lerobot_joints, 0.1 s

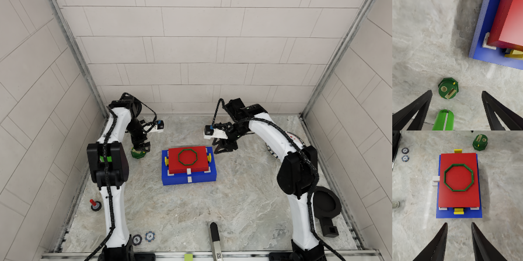R joints 24 127 121 -71 -33 -66, 403 -28 160, -5 58 -81, 100 8 -1, 40. L joints 4 131 124 -77 14 75, 469 286 114, 10 -24 -97, -96 -29 -3, 89. Camera -122 66 886, 65 -1 -76, -1 -100 1
{"right_j1.pos": 23.8, "right_j2.pos": 127.3, "right_j3.pos": 121.5, "right_j4.pos": -70.7, "right_j5.pos": -33.3, "right_j6.pos": -66.5, "right_grip.pos": 45, "left_j1.pos": 4.1, "left_j2.pos": 131.3, "left_j3.pos": 123.6, "left_j4.pos": -76.8, "left_j5.pos": 14.0, "left_j6.pos": 75.3, "left_grip.pos": 99}

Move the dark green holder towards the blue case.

{"right_j1.pos": 23.8, "right_j2.pos": 127.3, "right_j3.pos": 121.5, "right_j4.pos": -70.7, "right_j5.pos": -33.3, "right_j6.pos": -66.5, "right_grip.pos": 45, "left_j1.pos": 5.9, "left_j2.pos": 139.1, "left_j3.pos": 127.8, "left_j4.pos": -78.1, "left_j5.pos": 2.6, "left_j6.pos": 73.3, "left_grip.pos": 100}
